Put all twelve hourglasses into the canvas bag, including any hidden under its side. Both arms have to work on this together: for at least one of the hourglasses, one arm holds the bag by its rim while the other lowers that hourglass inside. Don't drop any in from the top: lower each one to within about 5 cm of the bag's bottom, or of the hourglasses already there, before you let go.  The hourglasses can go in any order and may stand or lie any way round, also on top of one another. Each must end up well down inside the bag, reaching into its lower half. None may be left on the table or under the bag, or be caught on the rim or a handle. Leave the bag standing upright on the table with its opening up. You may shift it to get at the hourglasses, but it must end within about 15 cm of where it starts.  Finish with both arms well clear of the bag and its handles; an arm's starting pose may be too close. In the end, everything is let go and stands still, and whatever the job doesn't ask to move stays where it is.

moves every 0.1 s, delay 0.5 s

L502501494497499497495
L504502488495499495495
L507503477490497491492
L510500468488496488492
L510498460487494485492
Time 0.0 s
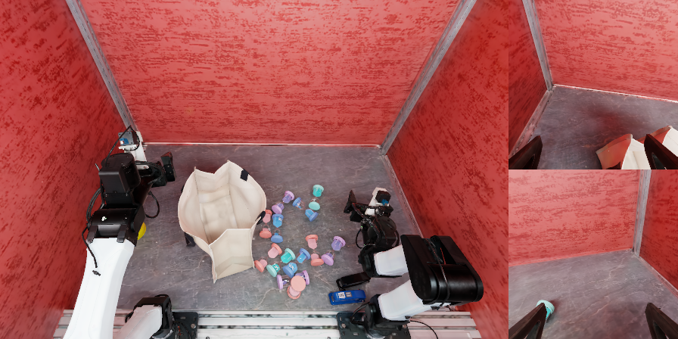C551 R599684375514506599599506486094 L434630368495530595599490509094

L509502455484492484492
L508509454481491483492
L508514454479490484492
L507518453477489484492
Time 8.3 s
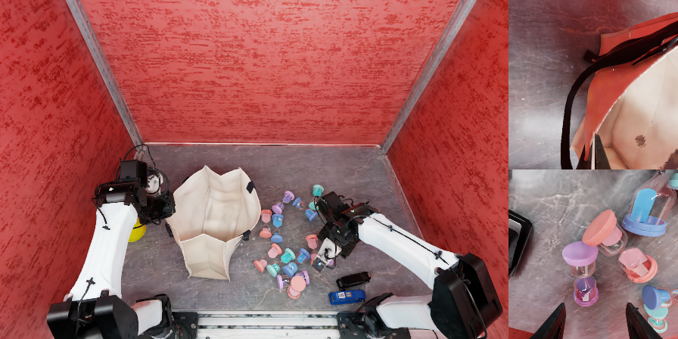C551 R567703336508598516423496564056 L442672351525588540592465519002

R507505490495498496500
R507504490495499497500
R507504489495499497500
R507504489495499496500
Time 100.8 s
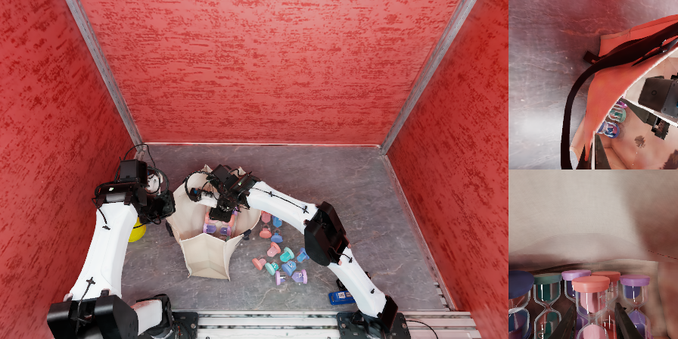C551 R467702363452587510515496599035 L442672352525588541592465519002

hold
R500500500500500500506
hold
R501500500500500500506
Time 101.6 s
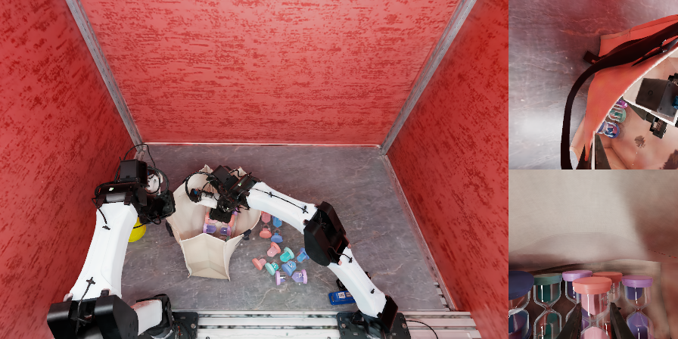C551 R467703363452587510514497599026 L442672352525588541592465519002

hold
R502500501500501499506
R502499501
R502499501501501499506
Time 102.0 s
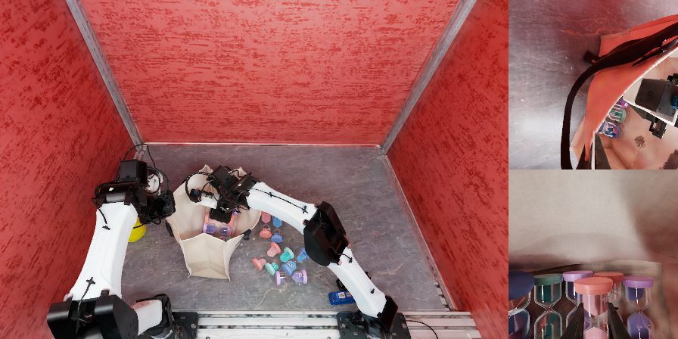C551 R466703363451587509514497599021 L442672352525588541592465519002

R502500501
R502500501501501499506
R502500501500501499506
R502500501
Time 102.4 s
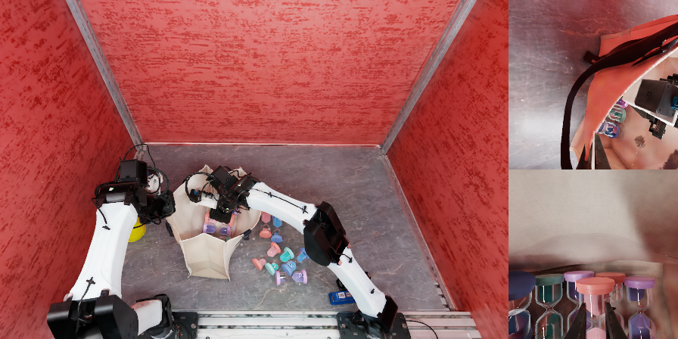C551 R466703362451587509514498599017 L442672352525588541592465519002

R502499501500500499506
hold
R501500501500500500506
hold
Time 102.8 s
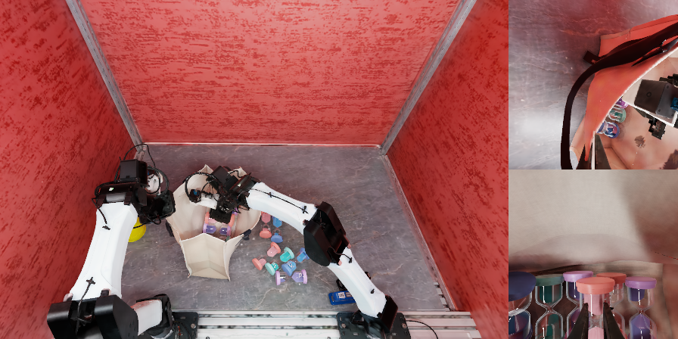C551 R466703362451587509514497599013 L442672352525588541592465519002

R499499500500500500506
hold
R499500500500500500506
hold
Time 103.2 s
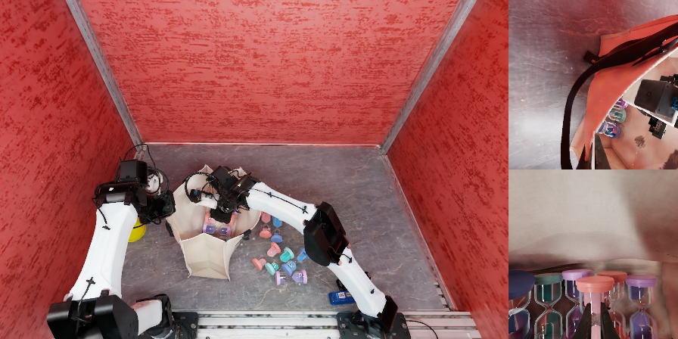C551 R467703363452587510514497599008 L442672352525588541592465519002

R498500501500500501506
hold
R498500501500500501506
hold
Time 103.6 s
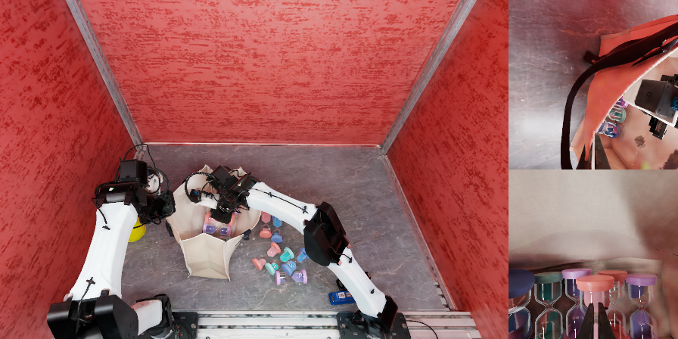C551 R467703362453588510514497599004 L442672352525588541592465519002

hold
R501493499501498501540
R504487498501497501540
R511473494502495500538
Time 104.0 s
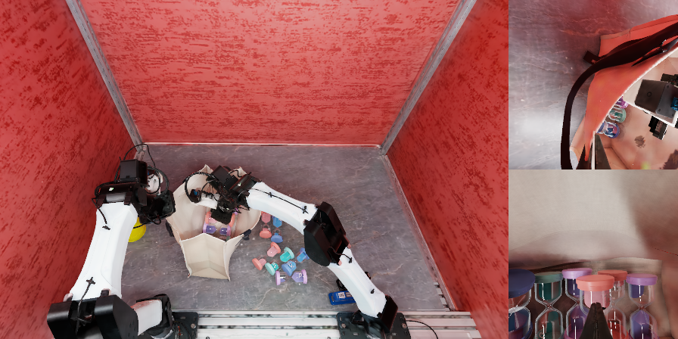C551 R467703362453588510514497599000 L442672352525588541592465519002

R518459490502493500516
R527439485503490500508
R533419483505488501500
R526429486504490503500
R529431484504489503500
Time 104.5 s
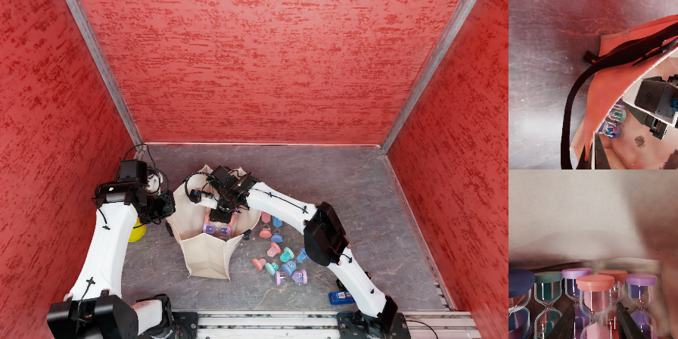C551 R467703362453588509513497599043 L442672352525588541592465519002

R535437481503488501500
R547438478503486499500
R554432477503484500500
R541444480503487501500
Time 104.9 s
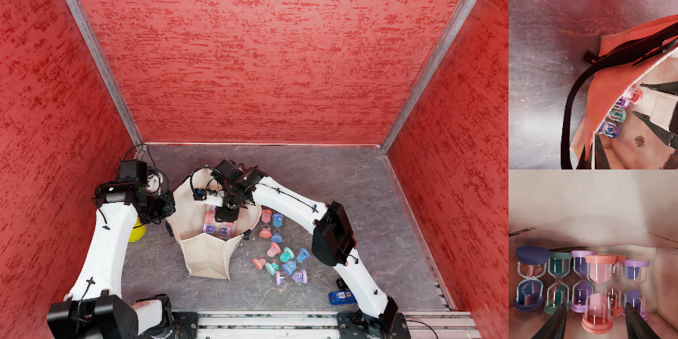C551 R474692360455589508506494600054 L442672352525588541592465519002

R538454479502487501500
R537467478501487500500
R538473477499487499500
R544477476499486499500
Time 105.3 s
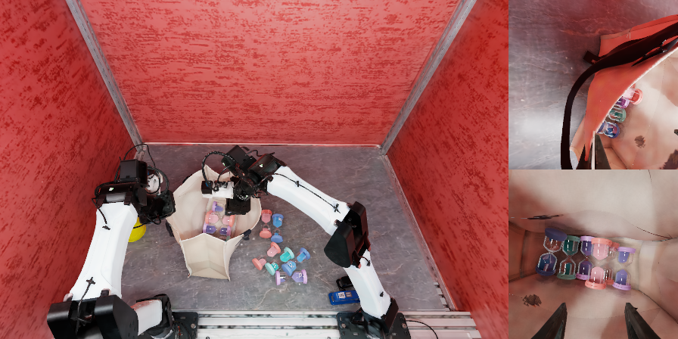C551 R483677358455589506496491600054 L442672352525588541592465519002

R548481477499485499500
R546486476499486499500
R544494475499485499500
R542501474498484499500
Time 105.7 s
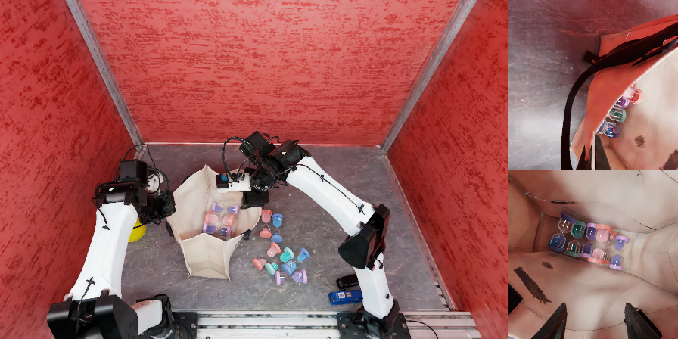C551 R494665355455589505486488598054 L442672352525588541592465519002

R539504476498484499500
R537508478498485499500
R536512477498485499500
R534512476498486500500
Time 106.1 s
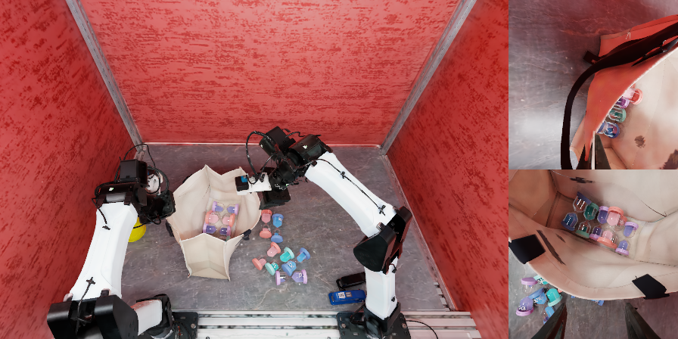C551 R508662353458591500475488596054 L442672352525588541592465519002

R532514478499486500500
R530516480499486501500
R527516481499487501500
R526519481499488501500
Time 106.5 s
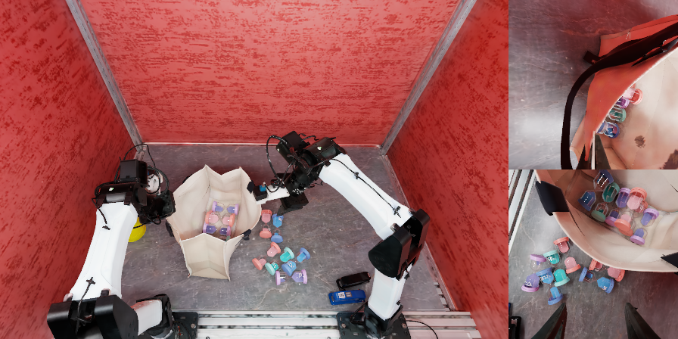C551 R520667349462592493463492593054 L442672352525588541592465519002

R525522481500488501500
R523520482500489501500
R522523483500489501500
R521525485500490500500
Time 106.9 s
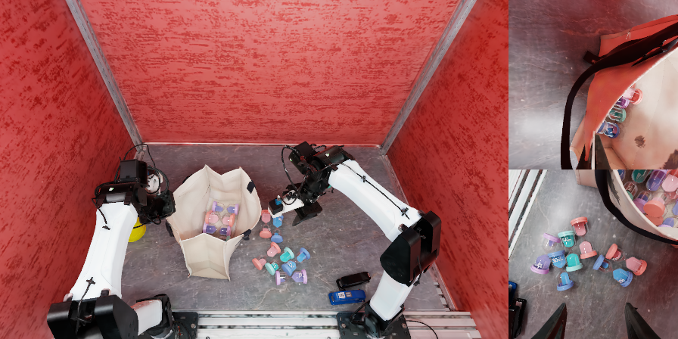C551 R530675345467594486453497588054 L442672352525588541592465519002

R521526484500491500500
R519528484501491499500
R516527485501492500500
R514525486501493500500
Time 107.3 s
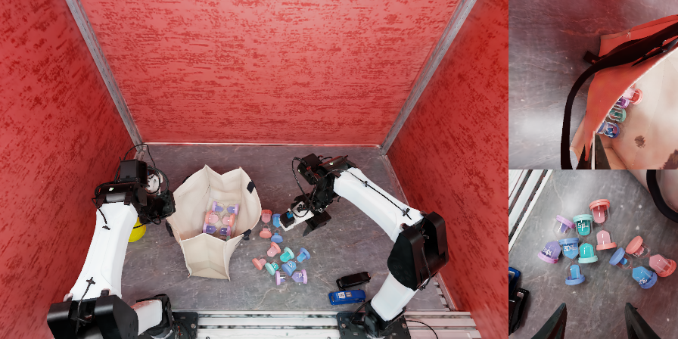C551 R538685342471594481445500583054 L442672352525588541592465519002

R510517490502495500500
R506514491502496500500
R502512491501497500500
R502512489
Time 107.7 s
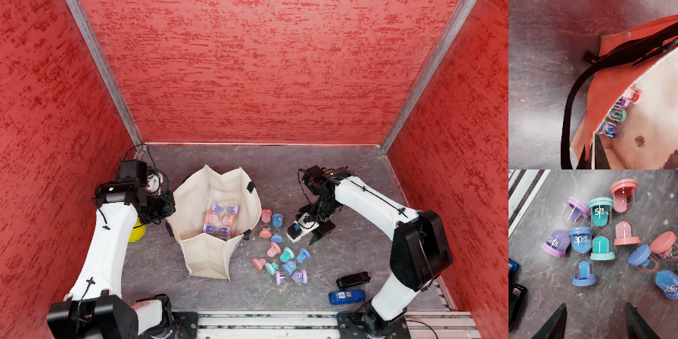C551 R544696338474594477439503579054 L442672352525588541592465519002

R502510488
R501510487
R501509487
R501509487
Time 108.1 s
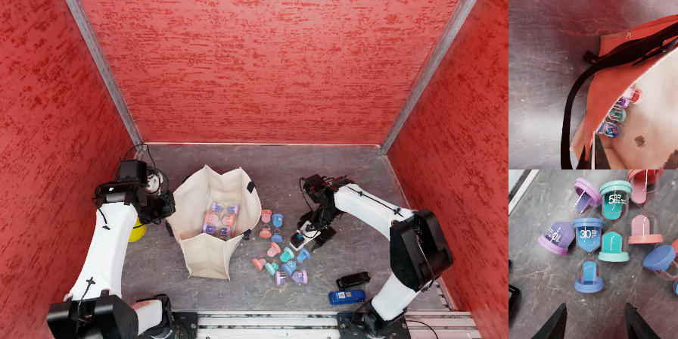C551 R546703337475594477435502576054 L442672352525588541592465519002

R502509486
R503510485497500499500
R503508486496500498500
R504505487496500498500
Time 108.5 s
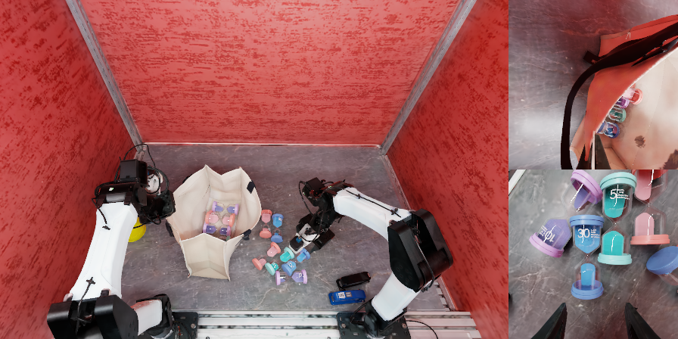C551 R546706337475594478435500576054 L442672352525588541592465519002

R503502488496500498500
R504501488496500498500
R504501487496500498500
R504501487496500498500
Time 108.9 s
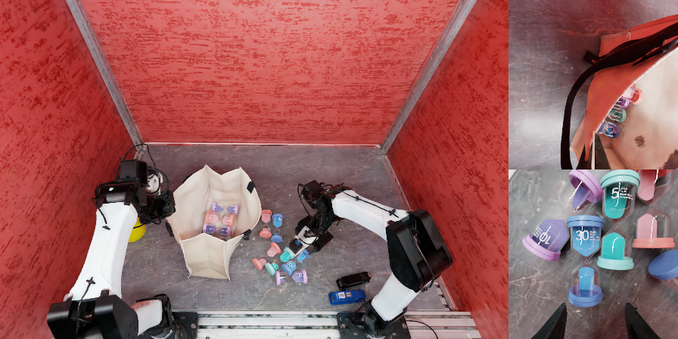C551 R545709336474594479434499575054 L442672352525588541592465519002

R504501488496500498500
R504500490497501499500
R503499493
R502498496
R500496499
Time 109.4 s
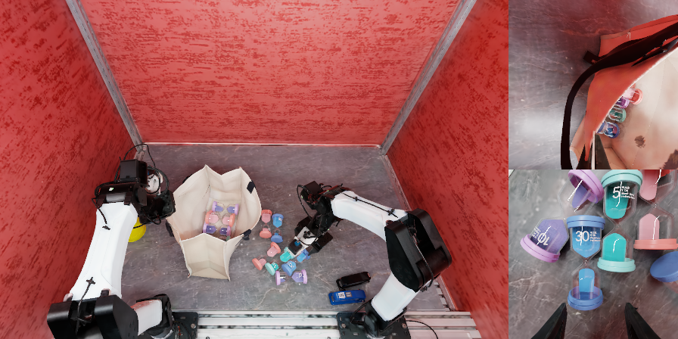C551 R545709336475594479434499575054 L442672352525588541592465519002

R499496501
R499496501
R499498501
hold
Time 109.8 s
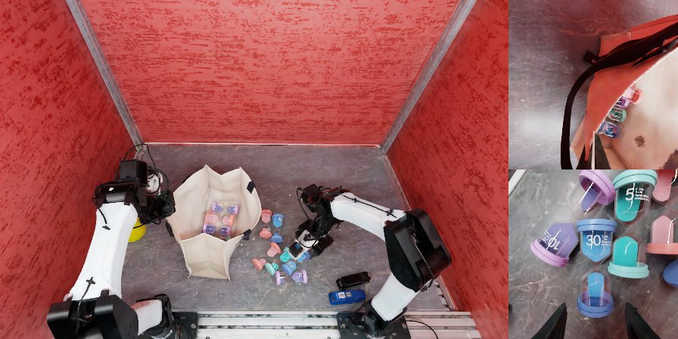C551 R546711333476594476434503575054 L442672352525588541592465519002

hold
hold
R494513497
R488526494500501501500
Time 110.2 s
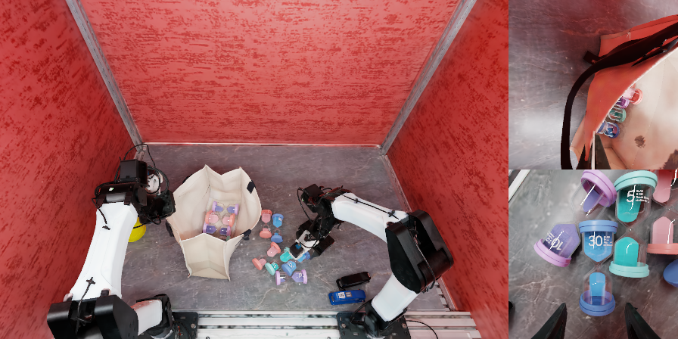C551 R546710333476594476434502575054 L442672352525588541592465519002

R486531493
R485531497
R488523503501502502495
R490517504501502502495
R492513504501501502492
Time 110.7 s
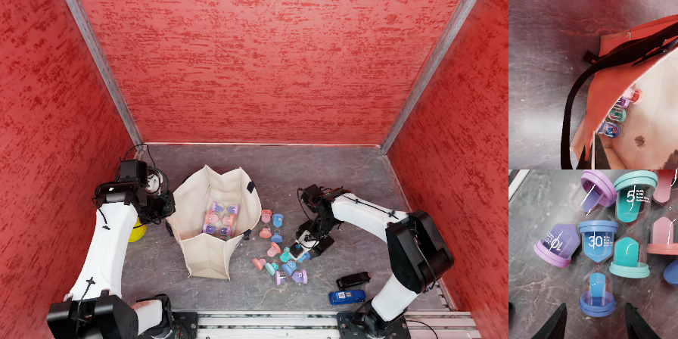C551 R546711332476594476434502575054 L442672352525588541592465519002

R493512502500500501492
R495511500499500501492
R496511499499500501492
R499500500499500501492
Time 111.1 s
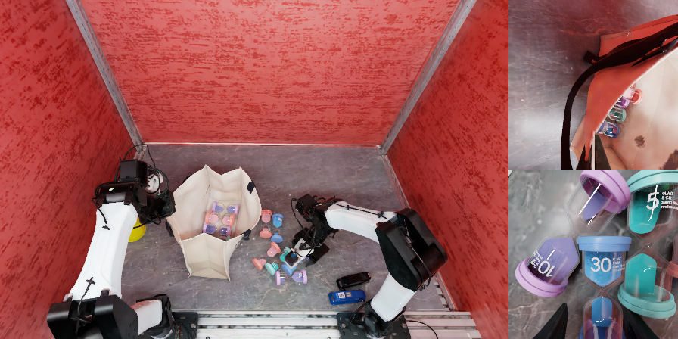C551 R543718329477594476435503576051 L442672352525588541592465519002

R501489502499500500492
R502474504499500501492
R501459506499500501495
R497443509501501503506
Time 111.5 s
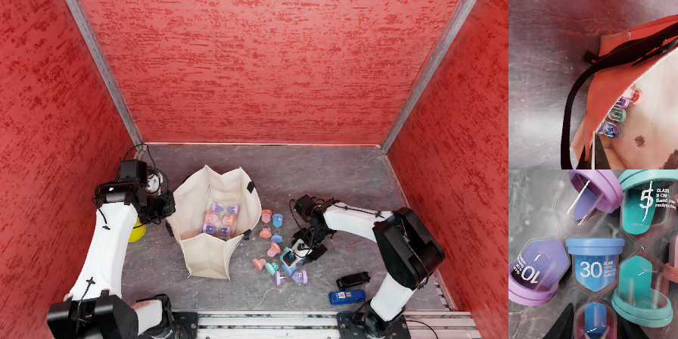C551 R542720330476594478435501576040 L442672352525588541592465519002

R493435507501502504500
R491440502499503504500
R491447499498504504500
R494468496496503502500
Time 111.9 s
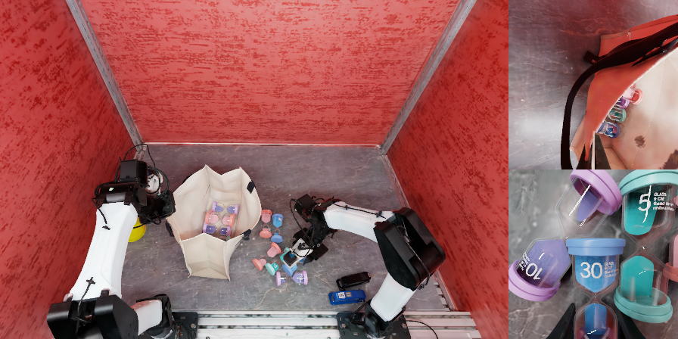C551 R543717330476594476436503576037 L442672352525588541592465519002

R497483495496502501500
R499493496497501501500
R498495498
R496495501
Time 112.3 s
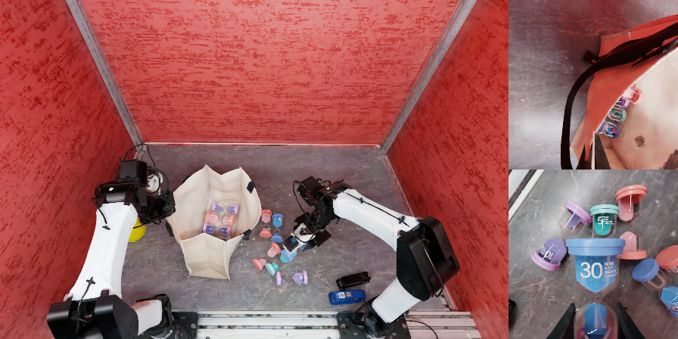C551 R540698335472594482437496578037 L442672352525588541592465519002

R496495502
R496495502
R496496503
R497498502
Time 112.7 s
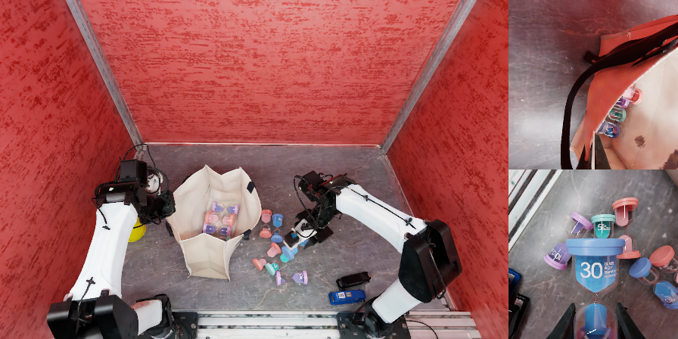C551 R540693333472594479439499579037 L442672352525588541592465519002

R499499502
hold
hold
R494487502501502501500
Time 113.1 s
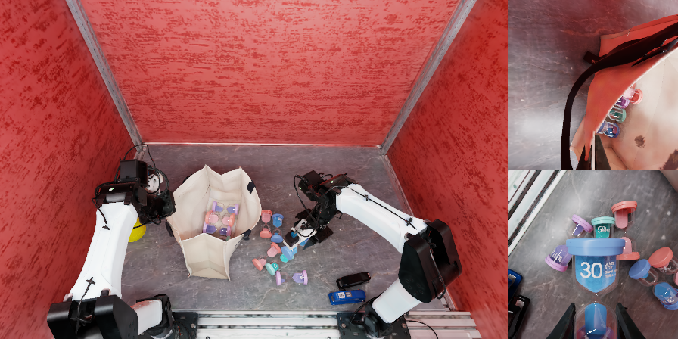C551 R539692333471593479439499579037 L442672352525588541592465519002

R488474504501504502500
R479454506502508503500
R473443503501511504500
R469440502499513504500
R467442501497516503500
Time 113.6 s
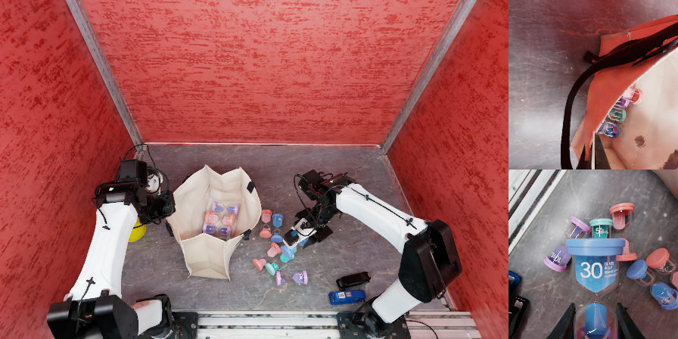C551 R539692333470593479439498579037 L442672352525588541592465519002

R462453505496518502500
R456464508495519501500
R456482512495519499500
R458493516496519498500
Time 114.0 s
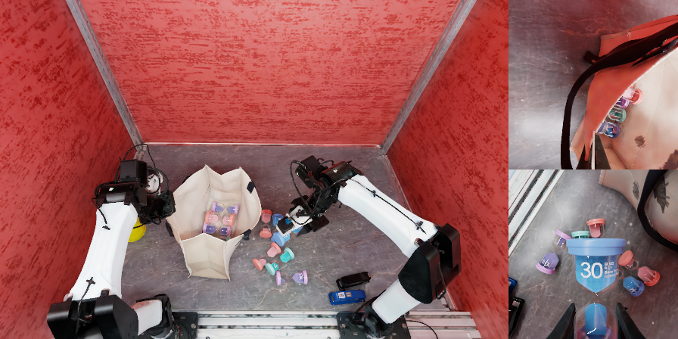C551 R531675338463592488445489583037 L442672352525588541592465519002

R465502518498518497500
R465510521499517496500
R463514523500517497500
R463516524502516497500
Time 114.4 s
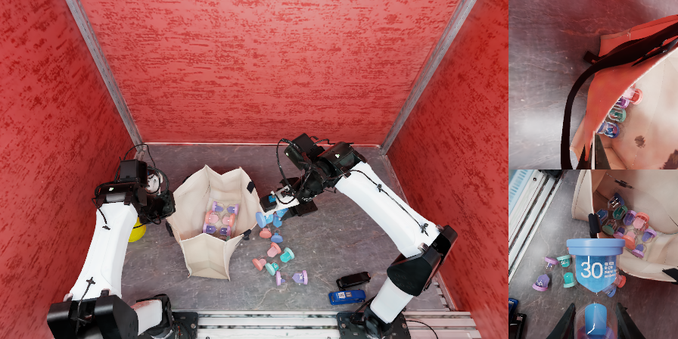C551 R517655339455589495458484589037 L442672352525588541592465519002

R463524524502515497500
R462527526503515498500
R464528526504514498500
R465532527504513498500
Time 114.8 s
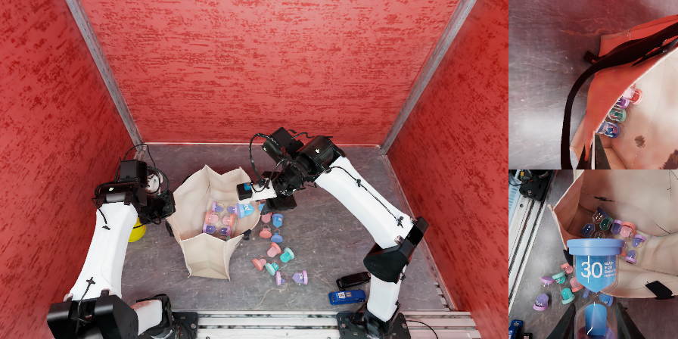C551 R505653342455589498471488595037 L442672352525588541592465519002

R466536526504513499500
R468536524505512499500
R470540522505511499500
R471546520504510498500
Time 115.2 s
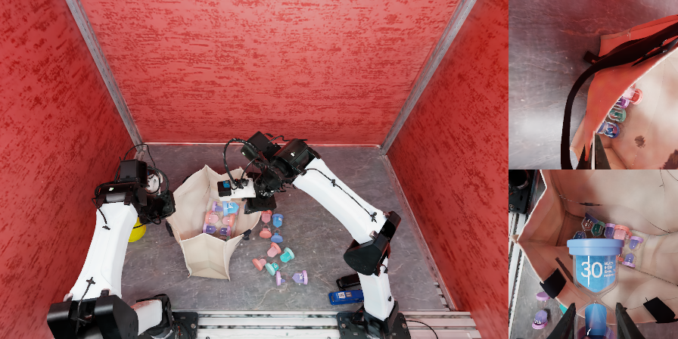C551 R495659345458591501482491598037 L442672352525588541592465519002

R474548519503510497500
R476551517504510497500
R478553514504509497500
R480550512504509497500
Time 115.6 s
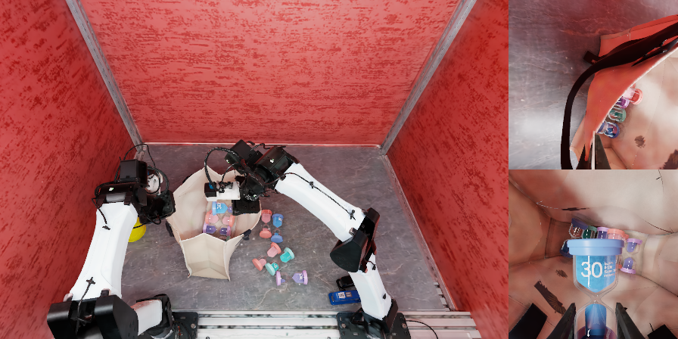C551 R487668349460592505492491599037 L442672352525588541592465519002

R480550512505508498500
R482550511506508498500
R485549510505508498500
R486539510506506499500
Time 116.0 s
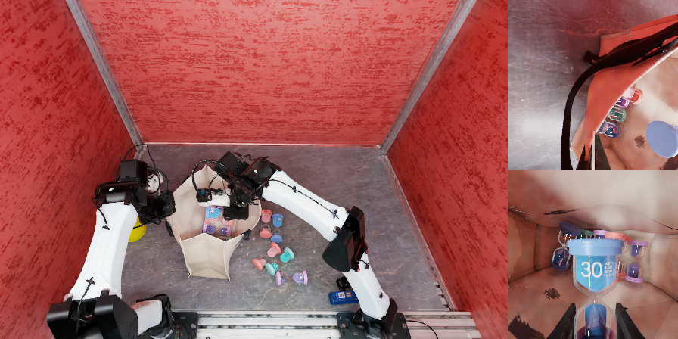C551 R481680350464593506499493600037 L442672352525588541592465519002

R488534511506506500500
R490530510506505500500
R491528509506504500500
R491527508505504499500
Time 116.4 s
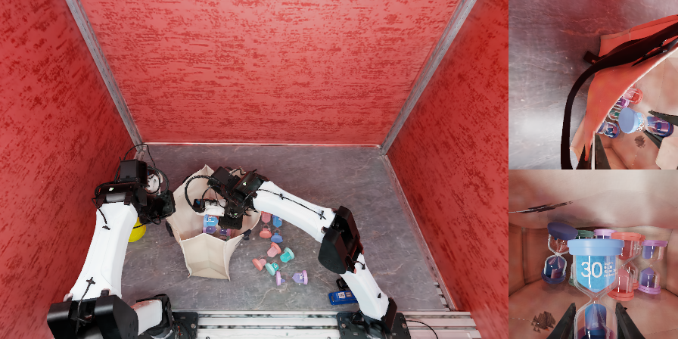C551 R478693350468595508505494600037 L442672352525588541592465519002

R492526507505503499500
R493525507505503499500
R495525507505503498500
R495524507504503498500
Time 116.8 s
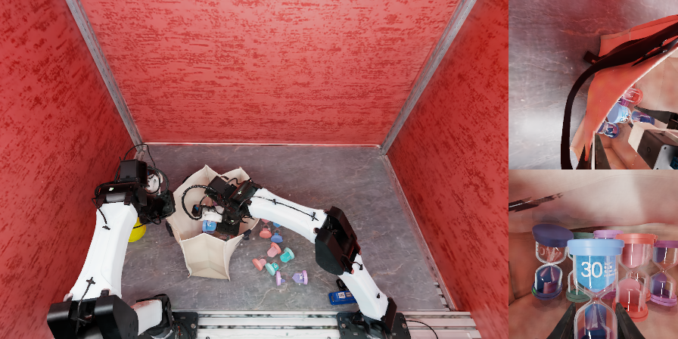C551 R477700350469595510509493599037 L442672352525588541592465519002

R495525507504503498500
R496522507504502498500
R497520507504502499500
R497517507505501499500
